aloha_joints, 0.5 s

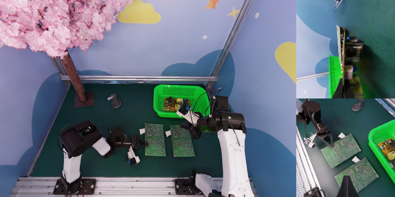R joints -7 61 77 -84 -39 -60, 202 -221 282, 35 60 -72, 87 -50 0, 0. L joints -44 115 29 68 42 102, 204 -55 56, 3 -97 -23, 1 23 -97, 2. Camera -125 -54 879, 63 -1 -77, 0 -100 1
[-0.774, 2.012, 0.514, 1.188, 0.730, 1.788, 0.03, -0.123, 1.071, 1.347, -1.469, -0.688, -1.052, 0.00]

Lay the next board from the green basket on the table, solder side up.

[-0.778, 2.010, 0.513, 1.178, 0.718, 1.783, 0.46, -0.123, 1.071, 1.345, -1.468, -0.685, -1.052, 0.00]
